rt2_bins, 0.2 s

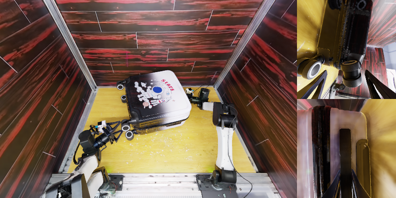R 549 -192 69, 25 97 -7, -1 -7 -100, 23. L 261 233 149, 69 -71 -12, 15 -2 99, 90. Camera -46 58 797, 63 0 -78, 0 -100 -1

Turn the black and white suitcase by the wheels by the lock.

0 128 128 128 128 128 128 255 139 124 125 126 132 134 6
